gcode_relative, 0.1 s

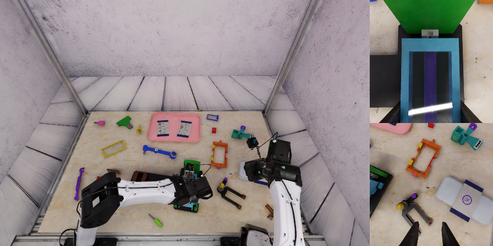R 246 -326 195, 55 14 -82, 25 -97 0, 26. L 212 -80 52, 48 -9 -87, -17 -98 1, 60. Camera -133 -67 892, 66 0 -75, 0 -100 0

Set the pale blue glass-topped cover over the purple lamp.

T1 G91 G1 X0.0 Y0.0 Z0.0 A0.0 B0.0 C0.0 S26.0
T2 G91 G1 X-0.4 Y-0.2 Z-1.8 A0.0 B0.0 C0.0 S55.3
